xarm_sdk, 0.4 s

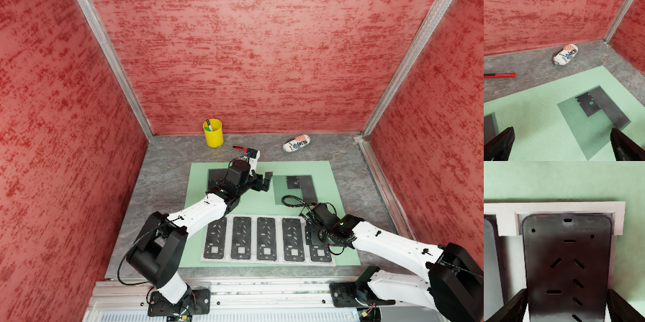R 190 -203 27, 26 -3 -97, -9 -100 0, 74. L 402 12 180, 71 -55 -43, -52 -83 20, 94. Camera -86 87 883, 61 -1 -79, -4 -100 -2
right.set_servo_cartesian([189.8, -203.1, 26.6, 179.7, -15.1, -4.9])
right.set_gripper_position(662)
left.set_servo_cartesian([402.3, 11.8, 180.1, 155.1, -61.4, -9.7])
left.set_gripper_position(845)

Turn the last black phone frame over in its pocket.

right.set_servo_cartesian([187.4, -203.8, 24.3, 179.1, -14.2, -4.7])
right.set_gripper_position(620)
left.set_gripper_position(844)
